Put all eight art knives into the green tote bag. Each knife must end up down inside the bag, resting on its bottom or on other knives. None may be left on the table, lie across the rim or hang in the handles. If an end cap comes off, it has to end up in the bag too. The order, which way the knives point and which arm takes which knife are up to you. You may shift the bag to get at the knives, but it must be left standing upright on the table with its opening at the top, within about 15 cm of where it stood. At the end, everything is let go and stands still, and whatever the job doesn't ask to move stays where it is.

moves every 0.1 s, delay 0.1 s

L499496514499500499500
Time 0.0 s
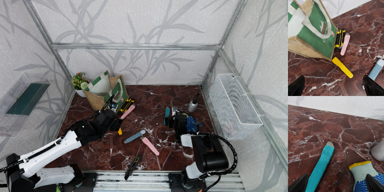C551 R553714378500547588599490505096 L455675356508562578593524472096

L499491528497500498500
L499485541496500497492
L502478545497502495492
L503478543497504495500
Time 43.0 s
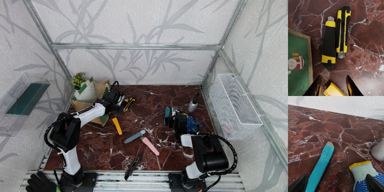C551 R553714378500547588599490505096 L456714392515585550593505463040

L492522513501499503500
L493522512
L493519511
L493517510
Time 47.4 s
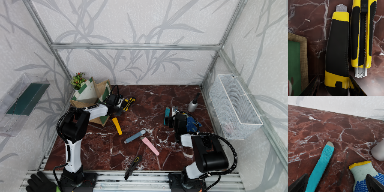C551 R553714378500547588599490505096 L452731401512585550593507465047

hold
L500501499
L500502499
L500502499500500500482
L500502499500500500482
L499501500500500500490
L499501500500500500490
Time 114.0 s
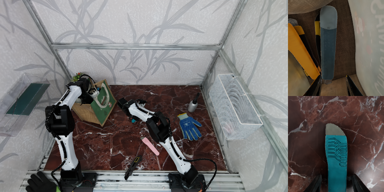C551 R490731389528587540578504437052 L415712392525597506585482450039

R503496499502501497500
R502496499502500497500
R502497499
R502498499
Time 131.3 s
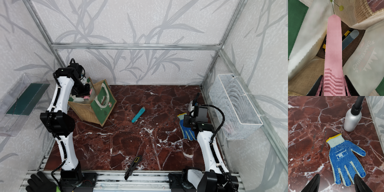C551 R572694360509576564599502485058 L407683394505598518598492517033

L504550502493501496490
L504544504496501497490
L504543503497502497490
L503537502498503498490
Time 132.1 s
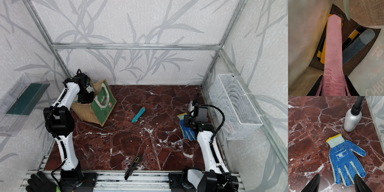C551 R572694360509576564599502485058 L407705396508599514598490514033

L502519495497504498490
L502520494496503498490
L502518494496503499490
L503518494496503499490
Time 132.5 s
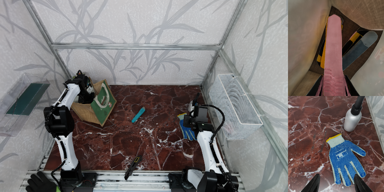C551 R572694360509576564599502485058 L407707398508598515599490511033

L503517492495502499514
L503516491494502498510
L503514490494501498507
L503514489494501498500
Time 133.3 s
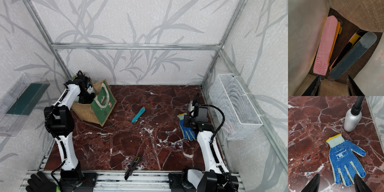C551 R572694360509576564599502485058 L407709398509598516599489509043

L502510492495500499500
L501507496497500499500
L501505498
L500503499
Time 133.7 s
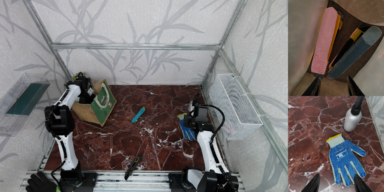C551 R572694360509576564599502485058 L408711396510599512599489509043

hold
hold
hold
hold
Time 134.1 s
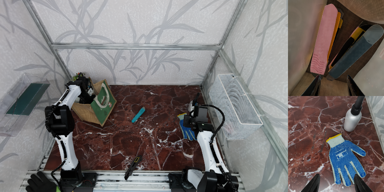C551 R572694360509576564599502485058 L408712396510599511599489509043

hold
L499485505507498501500
L499471509515496501500
L498454513520495502500
L498434518526494502500
L497421522526496503500
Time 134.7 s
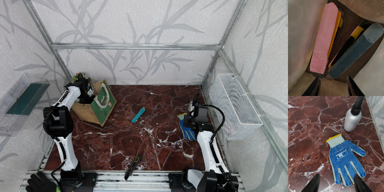C551 R572694360509576564599502485058 L408709396510598517599488510043

L498422518522498503500
L500423509517500503500
L503420501514501503500
L510419482511503503500
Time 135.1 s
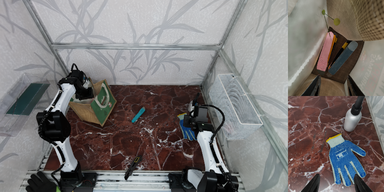C551 R572694360509576564599502485058 L408691401509593535599487509043

L516419469510505504500
L522435458507506504500
L524449455506507504500
L523462456506506504500
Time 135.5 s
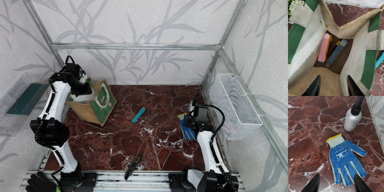C551 R572694360509576564599502485058 L412672394510590542599487504043

L521477456505505504500
L521485458505505504500
L521487461506505504500
L521488465508505504500
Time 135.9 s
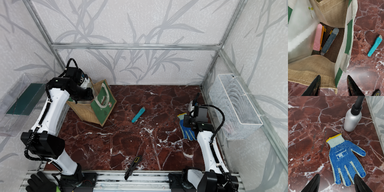C551 R572694360509576564599502485058 L420668379511591540599490496043

L521490467510504503500
L521493467510504502500
L513490479509501501500
L513491481510501501500
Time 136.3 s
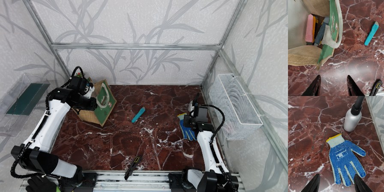C551 R572694360509576564599502485058 L427670366512591540599492487043

L515495480510501501500
L518501471509502501500
L515494479509501500500
L513493482510500499500
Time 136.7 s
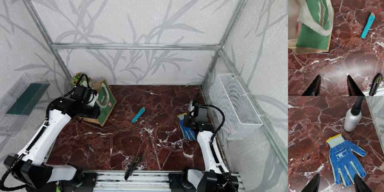C551 R572694360509576564599502485058 L433673356513590541598494481043

L515496481509500499500
L518503473508501500500
L514497480508501499500
L512497481509500499505
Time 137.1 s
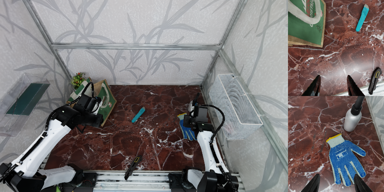C551 R572694360509576564599502485058 L439676346515590542597495475043

L513499480509499498505
L518504472508501499500
L513499481507499498500
L512498483508498497500
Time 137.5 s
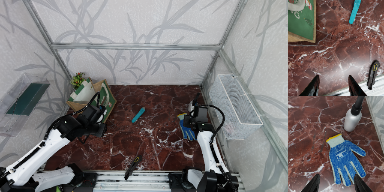C551 R572694360509576564599502485058 L445680337517589542595497469047

L512501481508498497500
L517506473507500498500
L512500482507498497500
L511500484507497497508
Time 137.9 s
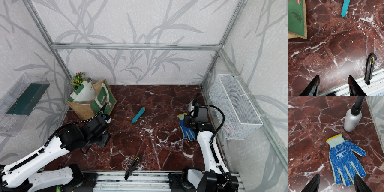C551 R572694360509576564599502485058 L450684327519589542593498463047

L512503482506497497508
L516506474506499497500
L512502482506498496500
L511503484506496495500
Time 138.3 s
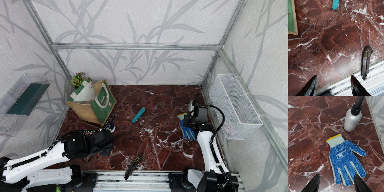C551 R572694360509576564599502485058 L455688318520589542591499458055

L513505482506497495500
L518508475505499496500
L514504483505498496500
L515505486505497495507
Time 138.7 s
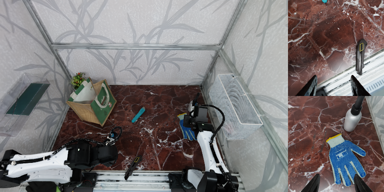C551 R572694360509576564599502485058 L460693308522588541588500453055

L516508484505497495507
L520512476505500495500
L516507483504499495500
L517508486504498494500
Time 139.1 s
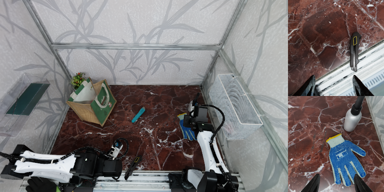C551 R572694360509576564599502485058 L464698300523588541586501449061

L519510486504498494500
L523517479504500495500
L518511485504500495500
L519513490503499494500
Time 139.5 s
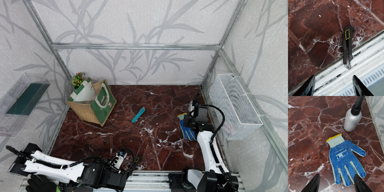C551 R572694360509576564599502485058 L469704293524588540585502447061

L521516492503499493500
L522522491504500495500
L520518492504501495500
L518513499503500493500
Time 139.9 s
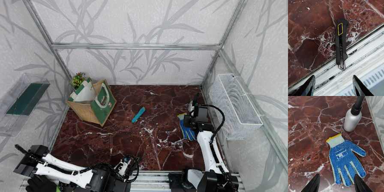C551 R572694360509576564599502485058 L473713289524589540584502445061

L516509505503499492500
L513509507503499494500
L512507507504499495500
L511505507504499495500
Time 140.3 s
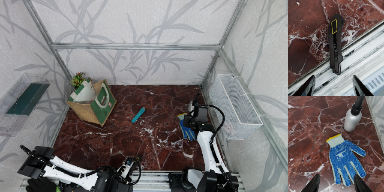C551 R572694360509576564599502485058 L476718288526588539584500445061

L509503507504500496500
L508502508504500496500
L507502508504499497500
L507503507504500497500
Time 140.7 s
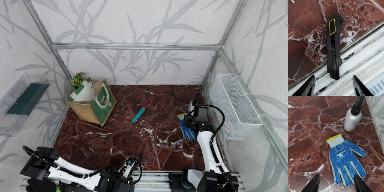C551 R572694360509576564599502485058 L478722289527588539584499445061

L506501507504500497500
L504498506504500497500
L504495506503499497500
L504495505504499498500
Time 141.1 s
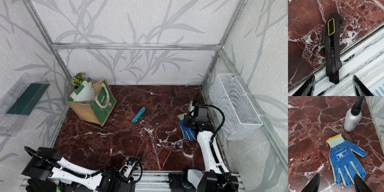C551 R572694360509576564599502485058 L478723289528588539583499445061

L503495505504499498500
L503495505504499498500
L503494504503499498500
L503495503502500498500
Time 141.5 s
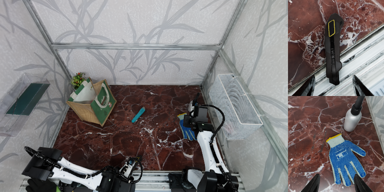C551 R572694360509576564599502485058 L479723290528587541584499445061

L502495502
L502496501
L502496500
L502497500
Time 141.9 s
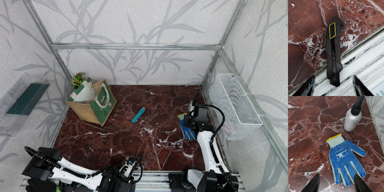C551 R572694360509576564599502485058 L479723290528586542584500445061

L502497500
L501497500
L501498500
hold
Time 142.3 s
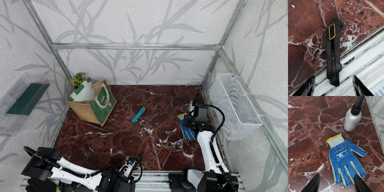C551 R572694360509576564599502485058 L479722290529586542583499445061

hold
hold
L504510507
L508520515500500499500
L507527515
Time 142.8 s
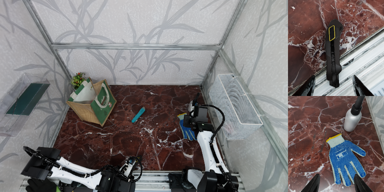C551 R572694360509576564599502485058 L480722292530585543584498446061

L503533509
L501528500
L502521497
L500515497498501500482
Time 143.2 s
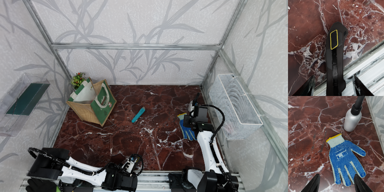C551 R572694360509576564599502485058 L482729296530585544584498446061

L498512497498501501482
L496511497498501502490
L494511497498501503500
L493512497498501503500
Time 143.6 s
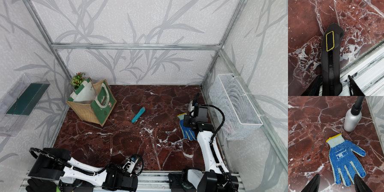C551 R572694360509576564599502485058 L483729296532584544584496446044

L493512497498501504500
L494510498498500504483
L497506498499500502483
L498502499499500501491
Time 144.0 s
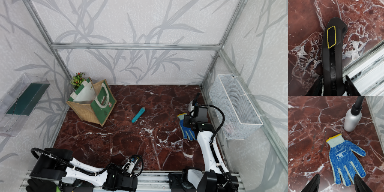C551 R572694360509576564599502485058 L482732295530585543584497445036

L498502499499500501493
L498502499499500501493
L498502499499500500493
L498487499
L498471499
L495450505
L495432512501500498490
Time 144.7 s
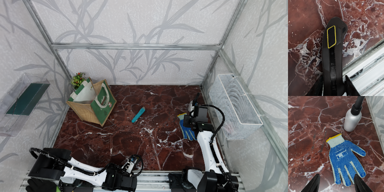C551 R572694360509576564599502485058 L480730295528587541584499445035

L490426525503500497490
L479432533505501499490
L469442541506501502490
L465447543506503502490
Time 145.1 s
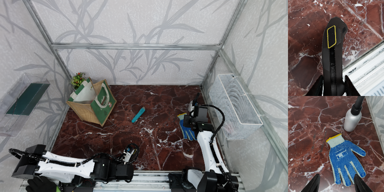C551 R572694360509576564599502485058 L477710303531585542585495448035

L466449544506504502490
L468449545506506500490
L474454539506507500490
L478459534506508500490
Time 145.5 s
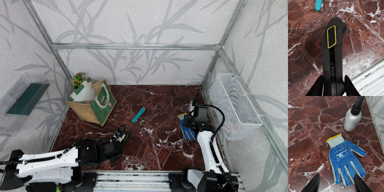C551 R572694360509576564599502485058 L465698318528585545587498451035

L483462529506509500490
L491469519505509499490
L491468520506508498490
L489466523506508497490
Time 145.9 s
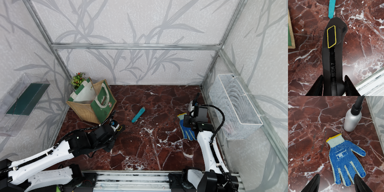C551 R572694360509576564599502485058 L457692327526586545586501448035

L484461532507506496490
L491464524508506496490
L493465523508508496490
L491467524507508497490
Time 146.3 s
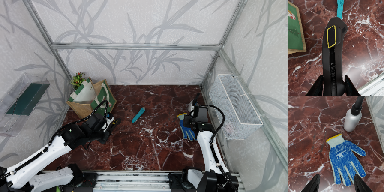C551 R572694360509576564599502485058 L451686335527585545585501447035

L483463533507506498490
L490467526508506498490
L492468524508508498490
L489469525507509499490
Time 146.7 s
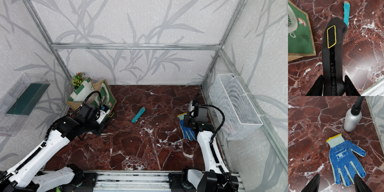C551 R572694360509576564599502485058 L445681343527585546584502447035

L483465533507507499490
L489468526508506499490
L490470524508508499490
L488470524508509500490
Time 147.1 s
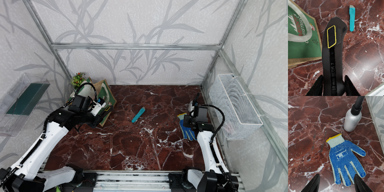C551 R572694360509576564599502485058 L438677352527585545583503445035

L481466533508508500490
L487470526508507500490
L488471524508508500490
L487472524507509501490
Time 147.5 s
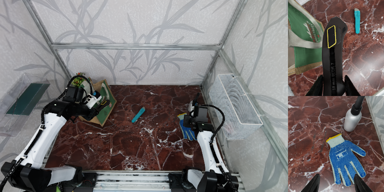C551 R572694360509576564599502485058 L432672360527585545581505442035

L480469532507508501490
L486473525508507501490
L487475523507509502490
L485475523506510502490
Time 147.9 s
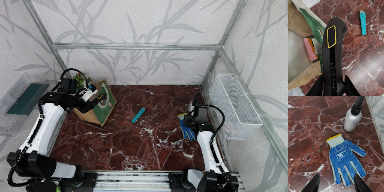C551 R572694360509576564599502485058 L425669368527585545579507439035

L480472530507509503490
L485477524507507502490
L490482517505508502490
L492483513505508502490
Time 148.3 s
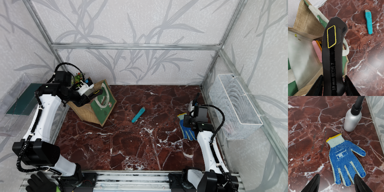C551 R572694360509576564599502485058 L418666376527586544576509436035

L491481516505507502490
L491483514505506502490
L495484512505505501490
L497485509505505501490
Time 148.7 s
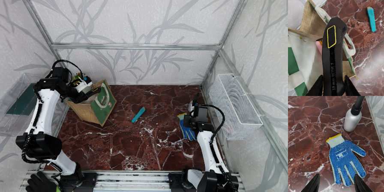C551 R572694360509576564599502485058 L414665380526587542573511432035

L498485509505504500490
L497484509505504500490
L497484510505504500490
L497485510505504500490
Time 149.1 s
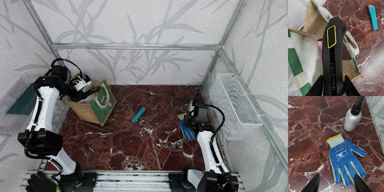C551 R572694360509576564599502485058 L412664382526587541571512431035

L500485507505503500490
L502486505505503500490
L503486503505502499490
L503486504506502499490
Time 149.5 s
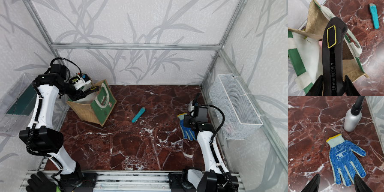C551 R572694360509576564599502485058 L410664384526588540570512430035

L503486504506502499490
L503486504506502499490
L503486504506501499490
L502489504505501499490
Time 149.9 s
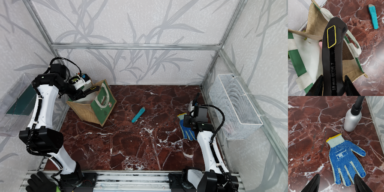C551 R572694360509576564599502485058 L411663384527587541569512429035

L501492502504500500490
L500494501
L500495500
L500496499
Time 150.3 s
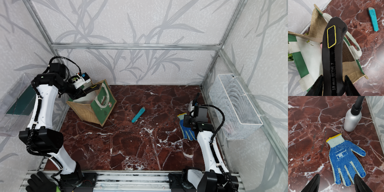C551 R572694360509576564599502485058 L411662385528586543569514429035

L500496498
L500497498
hold
hold
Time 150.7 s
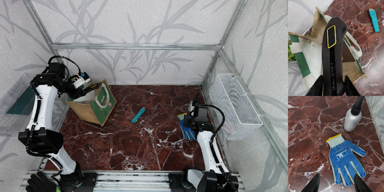C551 R572694360509576564599502485058 L411660385527585545569515429035

L500503500
L500503500
L500502500
L500502500
L500503500
L500502500
L500503500
L500502500
L487504505494500504490
L473505511490500507490
L472519516485501509490
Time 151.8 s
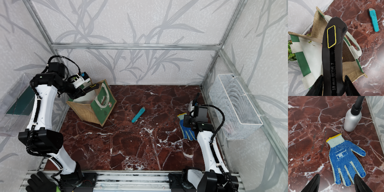C551 R572694360509576564599502485058 L410659386526585545569516429035

L475541512480500510490
L486550501478501509490
L495550498479501507490
L502545501482501505490
